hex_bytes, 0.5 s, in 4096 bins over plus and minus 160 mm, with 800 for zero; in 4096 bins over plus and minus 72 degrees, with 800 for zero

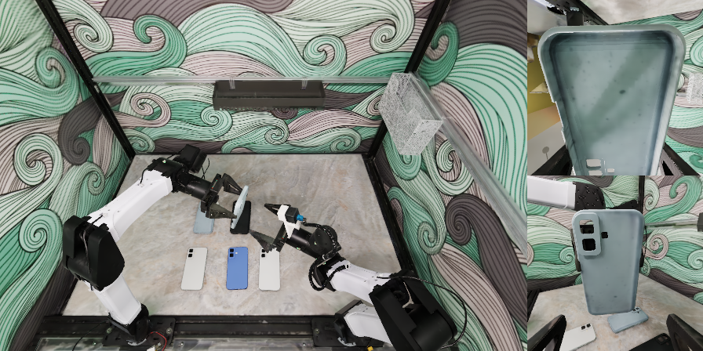R -10 638 376, -89 -16 43, 43 1 90, 92. L -73 597 399, 92 22 -31, 33 -2 95, 74. Camera 885, 0 76 65, 100 0 0

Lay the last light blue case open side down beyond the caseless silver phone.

8048018028008018050008058017FD7F680A80756A
